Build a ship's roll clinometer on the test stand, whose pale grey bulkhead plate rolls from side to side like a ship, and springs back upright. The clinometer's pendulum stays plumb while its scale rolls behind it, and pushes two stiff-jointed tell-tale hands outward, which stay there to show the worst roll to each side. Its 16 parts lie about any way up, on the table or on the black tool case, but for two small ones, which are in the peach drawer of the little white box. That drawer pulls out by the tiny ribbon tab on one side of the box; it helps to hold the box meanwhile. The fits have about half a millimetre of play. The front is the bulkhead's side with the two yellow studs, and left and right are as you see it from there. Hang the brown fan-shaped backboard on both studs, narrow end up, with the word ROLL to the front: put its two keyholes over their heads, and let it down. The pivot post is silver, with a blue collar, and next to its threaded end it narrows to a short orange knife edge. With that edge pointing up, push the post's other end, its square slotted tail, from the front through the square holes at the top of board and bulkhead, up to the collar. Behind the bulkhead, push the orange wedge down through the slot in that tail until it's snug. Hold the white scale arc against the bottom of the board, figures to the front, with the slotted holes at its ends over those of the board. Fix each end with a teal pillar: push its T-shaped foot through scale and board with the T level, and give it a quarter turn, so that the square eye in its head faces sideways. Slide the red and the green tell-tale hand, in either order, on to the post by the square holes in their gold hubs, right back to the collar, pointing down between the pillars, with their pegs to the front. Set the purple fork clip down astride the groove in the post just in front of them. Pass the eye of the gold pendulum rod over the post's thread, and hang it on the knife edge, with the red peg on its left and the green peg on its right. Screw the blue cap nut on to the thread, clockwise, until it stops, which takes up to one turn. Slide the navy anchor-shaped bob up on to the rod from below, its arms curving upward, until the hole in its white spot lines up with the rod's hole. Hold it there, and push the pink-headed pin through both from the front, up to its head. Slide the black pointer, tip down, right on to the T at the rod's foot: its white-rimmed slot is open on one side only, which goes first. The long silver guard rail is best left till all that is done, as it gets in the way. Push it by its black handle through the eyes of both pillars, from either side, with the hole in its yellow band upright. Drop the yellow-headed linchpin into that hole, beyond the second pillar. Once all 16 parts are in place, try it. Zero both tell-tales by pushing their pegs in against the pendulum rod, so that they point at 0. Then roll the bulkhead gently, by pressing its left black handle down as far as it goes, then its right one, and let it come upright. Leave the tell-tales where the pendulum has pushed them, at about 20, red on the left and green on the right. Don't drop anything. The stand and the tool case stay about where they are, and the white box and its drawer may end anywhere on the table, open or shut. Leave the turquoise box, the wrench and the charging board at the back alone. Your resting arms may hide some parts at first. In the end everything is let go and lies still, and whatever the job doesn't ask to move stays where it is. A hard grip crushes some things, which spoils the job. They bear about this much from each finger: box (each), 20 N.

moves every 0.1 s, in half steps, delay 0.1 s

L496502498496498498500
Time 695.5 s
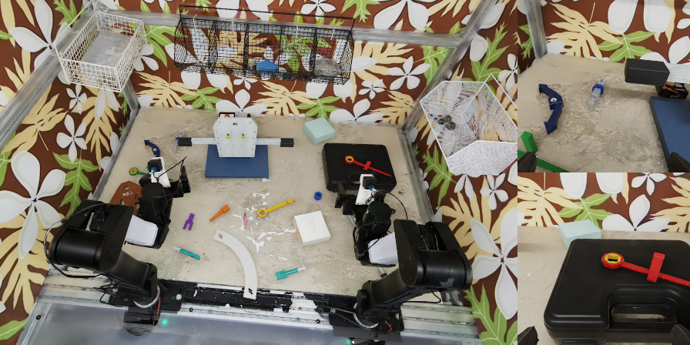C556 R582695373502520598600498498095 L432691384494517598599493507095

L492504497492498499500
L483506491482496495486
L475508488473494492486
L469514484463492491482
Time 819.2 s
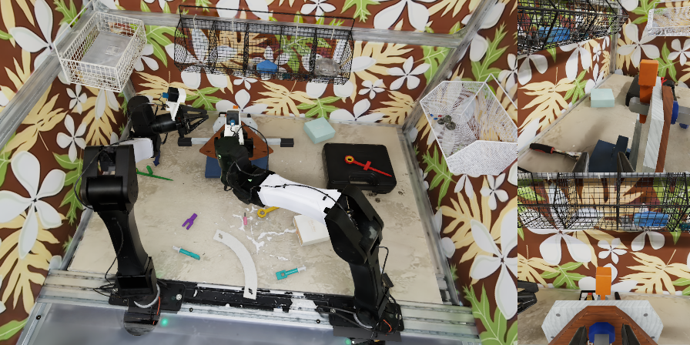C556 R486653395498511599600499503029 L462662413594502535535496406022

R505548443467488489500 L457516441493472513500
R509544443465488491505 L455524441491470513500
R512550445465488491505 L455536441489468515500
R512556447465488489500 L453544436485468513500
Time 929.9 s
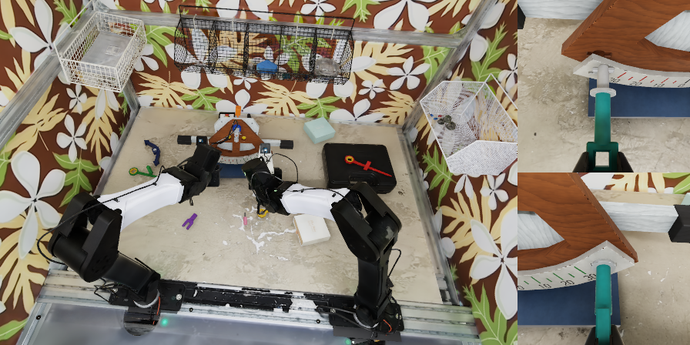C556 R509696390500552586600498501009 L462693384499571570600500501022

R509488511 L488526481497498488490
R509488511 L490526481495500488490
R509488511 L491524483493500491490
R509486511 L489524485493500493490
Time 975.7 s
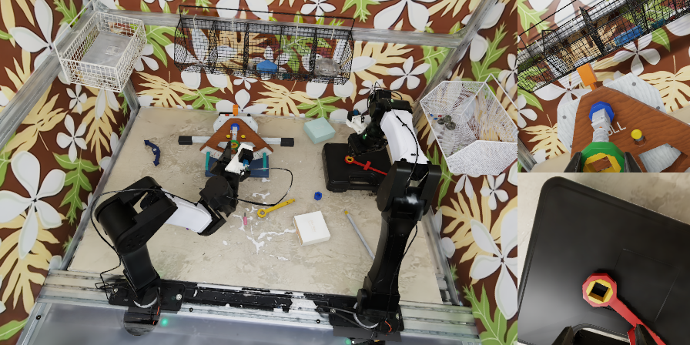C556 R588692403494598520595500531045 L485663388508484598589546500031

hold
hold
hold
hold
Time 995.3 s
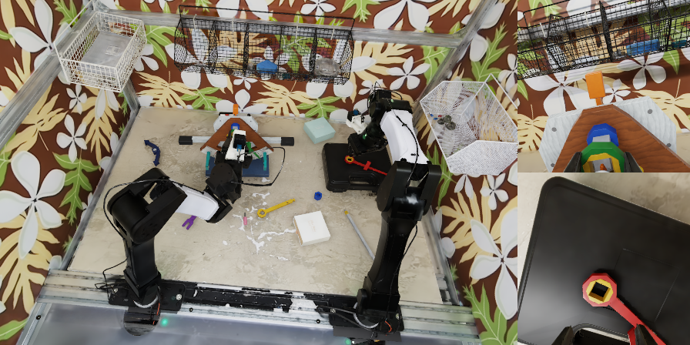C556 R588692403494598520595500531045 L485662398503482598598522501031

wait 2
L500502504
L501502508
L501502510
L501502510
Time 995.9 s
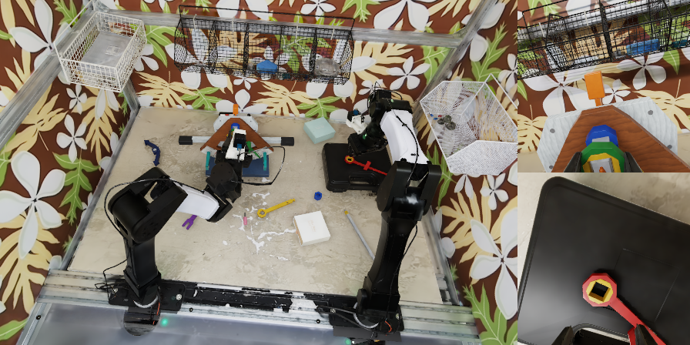C556 R588692403494598520595500531045 L485662399503482598598521501031

L500502506
L500502504
hold
hold
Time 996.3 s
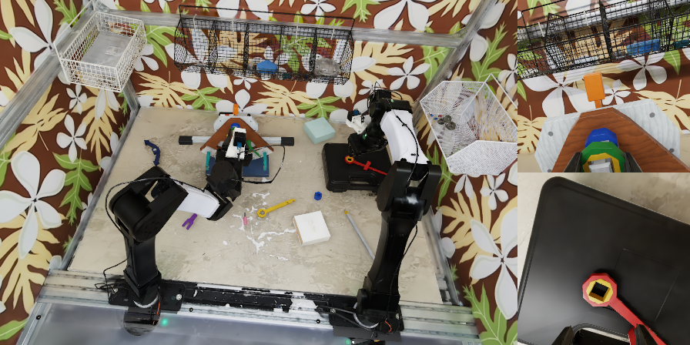C556 R588692403494598520595500531045 L485662399503482598598521501031

L500502504501500508490
L501502508499500516490
L501502510500500524490
L501502510500500530490
L501502510501500532490
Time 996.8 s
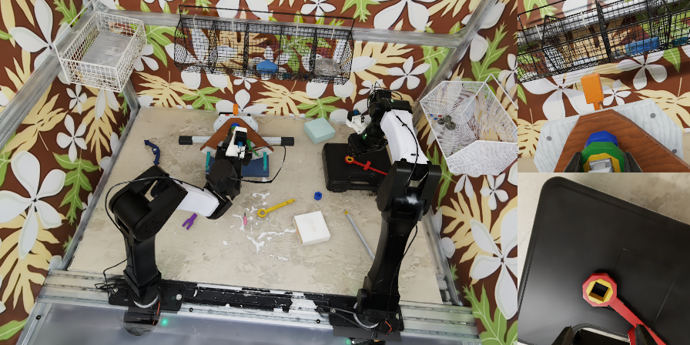C556 R588692403494598520595500531045 L485662401505482598596528500031

L501502510499500534490
L501502510499498534490
L501502510499498534490
L500502506498498526490
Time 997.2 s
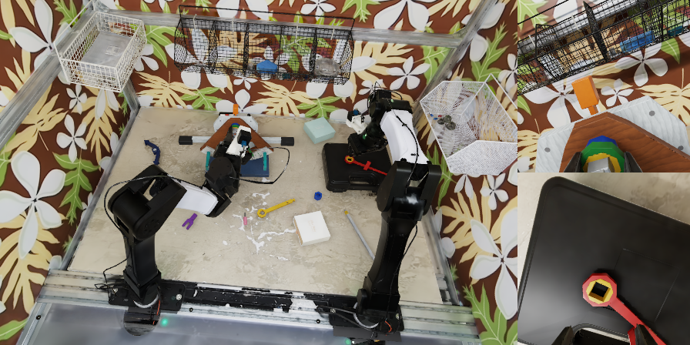C556 R588692403494598520595500531045 L486662402507483598592540500031

L500502504499500518490
L498502504499500512490
L498502504499500510490
L498502504499500508490
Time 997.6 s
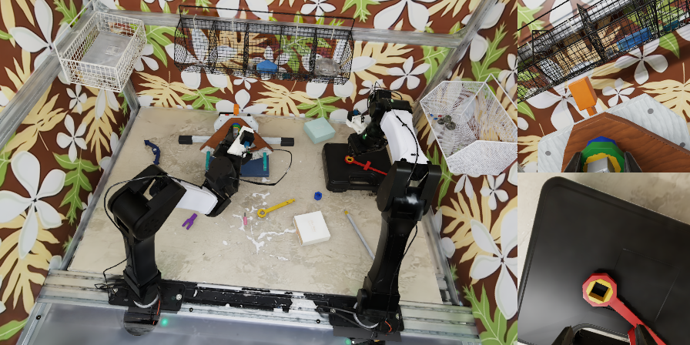C556 R588692403494598520595500531045 L486662402508483598590544500031

L496502504499500508490
L496502504498500506490
L496502502
L496502502
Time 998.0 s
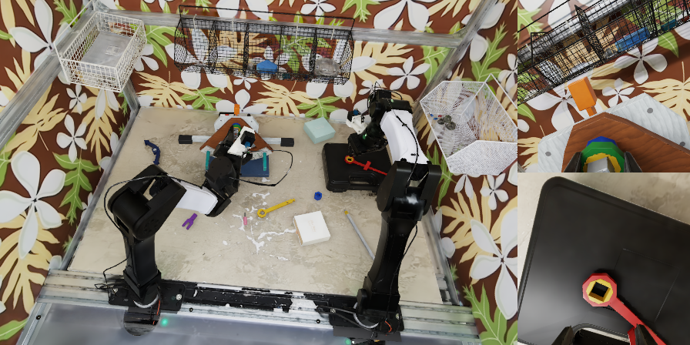C556 R588692403494598520595500531045 L486662402509483598589546500031

L496502504
L494502502
L494502502
L494502504
R494510504 L496502502498498502520
R489520507 L496502500498498504520
R487538511500498500500 L498502500498500504518
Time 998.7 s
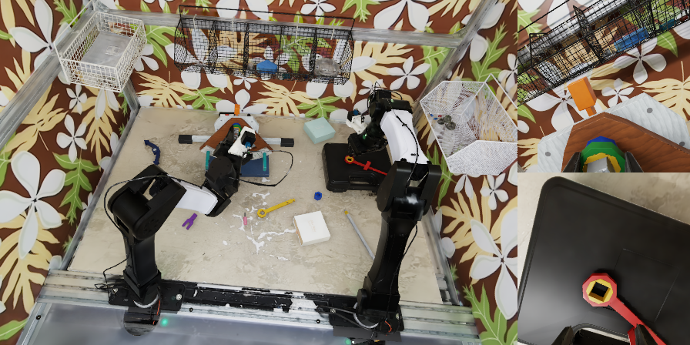C556 R588692403494598520595500531045 L486663403509485598588548500049

R485554513 L504492494
R487558517 L507486489
R491556519 L505484488504500496500
R495548518 L505482484505500494500
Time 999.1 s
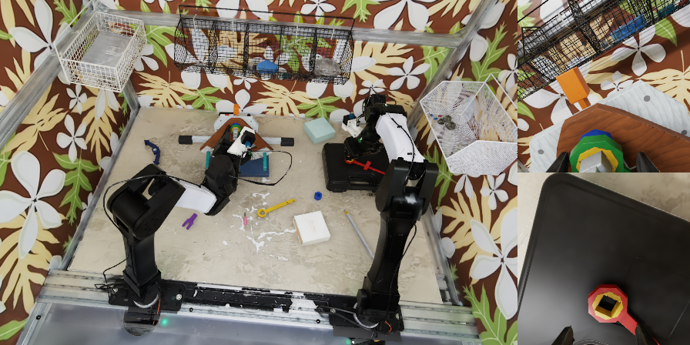C556 R586698404493598520594500533045 L486665404510487599586551498050

R497546514 L504482478505500494500
R499540512 L499484462505498494500
R499536508 L495488444505498494500
R498534504 L494488448505498494500
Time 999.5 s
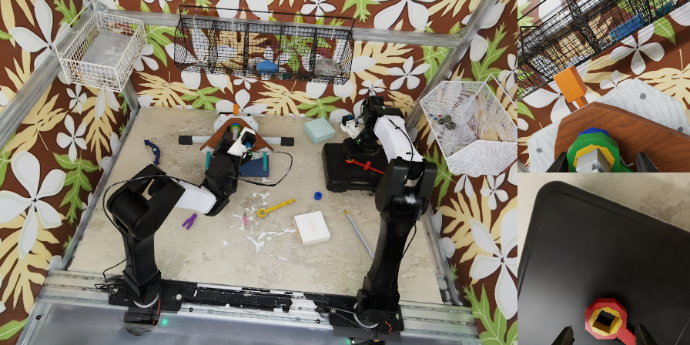C556 R586699405494597522594499533045 L486666401510488599586551497050

R498534502494502500500 L490484451507496491500
R498534500494502500500 L486482455507496491500
R498530500494502500500 L488486451507496491500
R498520500 L488484455507496491500
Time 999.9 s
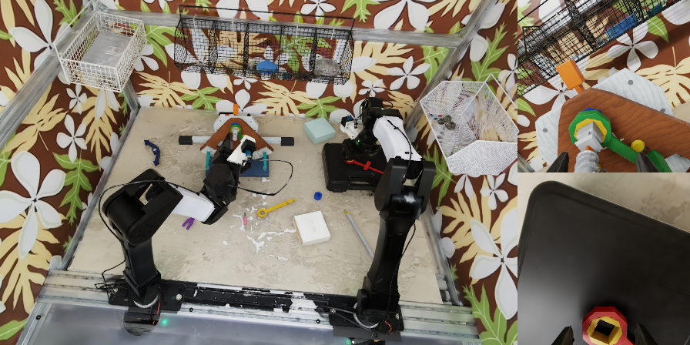C556 R585703405493598520595500532045 L486666396511488599585552497050

R498506502 L489484461507496489500
L487484465507496489500
R500496502 L487484467505496492500
R500496502 L489484467505496492500
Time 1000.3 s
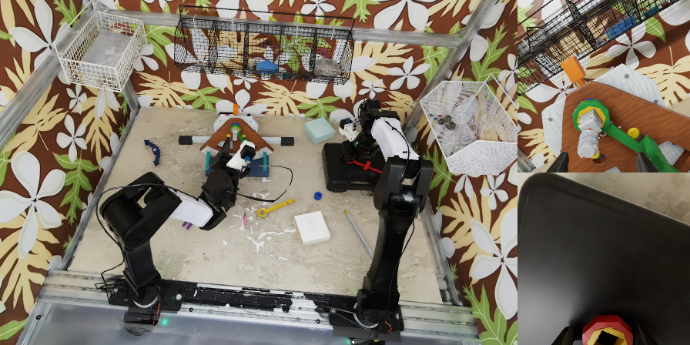C556 R585704405493598519595500532045 L486667392511487599586551497050

R500496502 L489484465505496492500
R500496502 L490486471505496492500
R500496502 L490488477505496492500
R500496502 L491486483505496492500
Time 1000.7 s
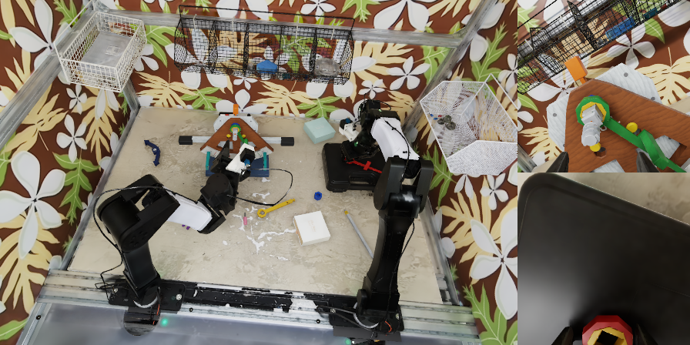C556 R585704405493598519595500532045 L485666390511487599586551497050

R500496502 L491486483505496492500
L491488483505496494500
R500496502 L493488483505498494500
L493488487504498494500
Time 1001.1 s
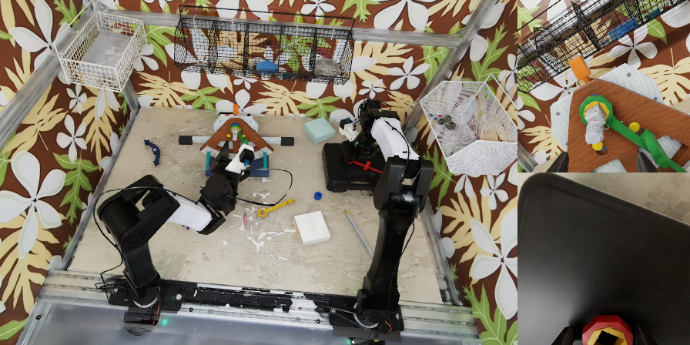C556 R585704405493598519595500532045 L485666389510486599586550499050

L493490493504498494500
L496492496
hold
L502506500
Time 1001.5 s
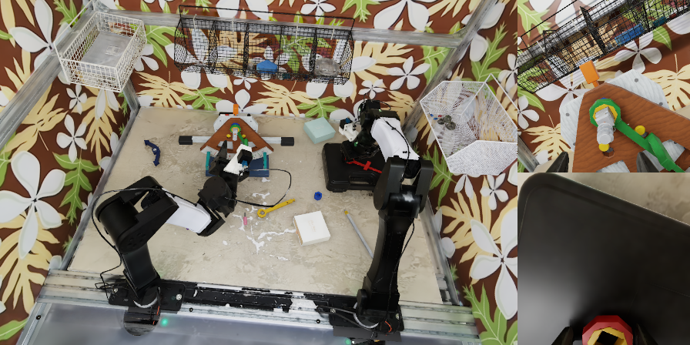C556 R585704405494598519595500532045 L484664388508484598588548501050

L502506500
L502506500
L502506500
L502504502
L502504502
L502504502
L502504502
L502504502
L502504502
R500500498500498500460 L502504502
R500500498500498500460 L502504502
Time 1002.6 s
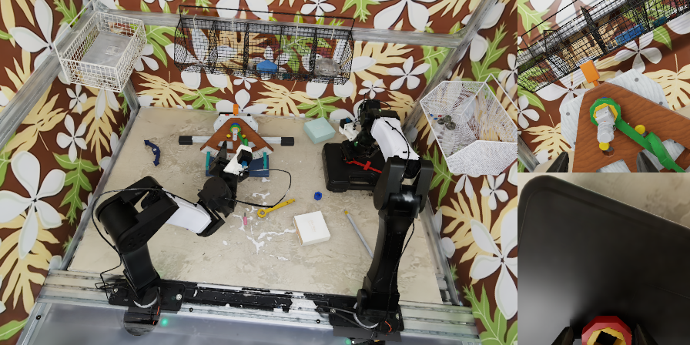C556 R585704406494598520595500532031 L484664388508484598588548501050

R500500498500500500469 L502504502
R500500498500500500469
R500500498500500500469
hold
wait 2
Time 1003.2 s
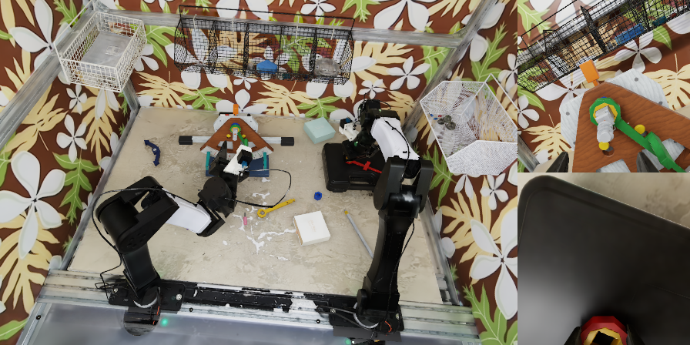C556 R585704406494598520595500532031 L484664388508484598588548500050

hold
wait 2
R502490496 L498504498494500500500
R504482496 L496508494488500501500
R489462491502502504490 L485518485476500502495
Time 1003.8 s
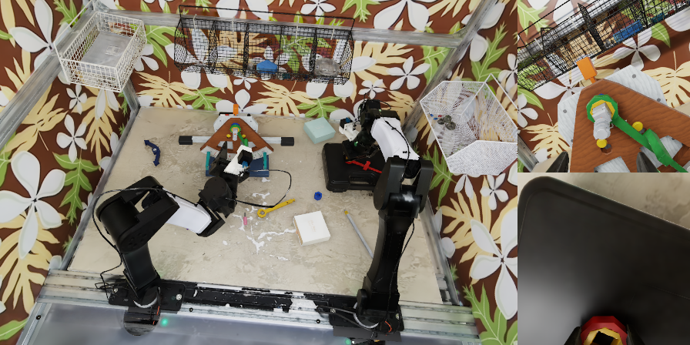C556 R585704406494598520595500532031 L484667388509487599587549499050

R475442488504506506490 L474520476466500501495
R449430484513512509490 L466524471462500501492
R426424484521518512490 L464538473458498503495
R418432485523520516490 L466554477458498507500
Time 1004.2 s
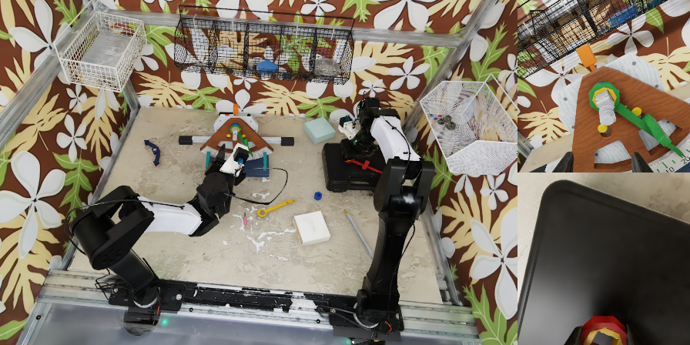C556 R580698403493597522596500529031 L481666385510501599588546491041

R417442495526522518490 L466562477457498510495
R420452502528526520490 L468558475458498507495
R420456502528528520490 L468548473460498505500
R443460509523522516490 L472530482472496502500
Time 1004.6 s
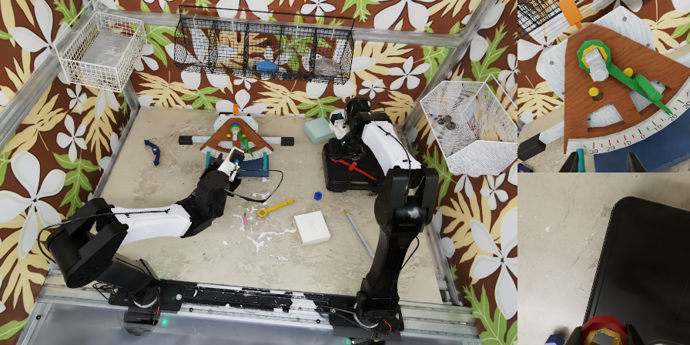C556 R566692399489594532598505521031 L478674381510522597586547480036

R443454513525524516490 L475522484472496502500
R439452513527526516490 L475516484472498500500
R428452504530530518490 L470512480470498498500
R445454509525524514490 L475504484478496498500
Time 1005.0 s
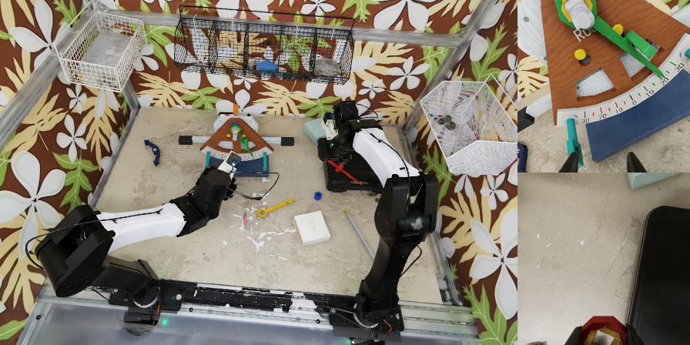C556 R556689397486590541599509513031 L475680378510537592585545473036

R443450511527524516490 L477508484476498500492
R443448513530528518490 L474516480472498500492
R440450507532532518490 L470514478470498500500
R426444504536532523490 L466516473464498501500
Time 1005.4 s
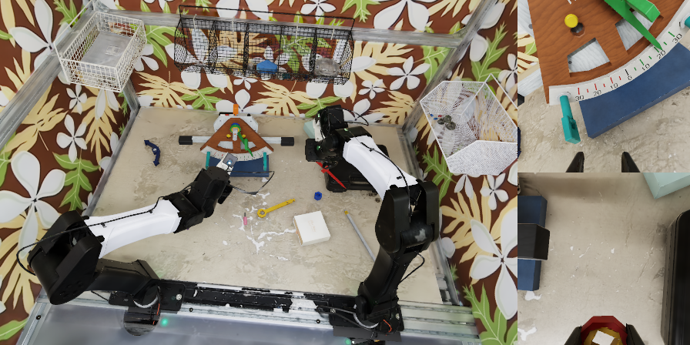C556 R545685395485585550599515505031 L472684375509551586584542466029

R420440506542536529490 L463522467458498501500
R453448514536530525490 L470516474468498501500
R459448519538532527490 L469522468464498501500
R457446519541534531490 L467526465458500501500
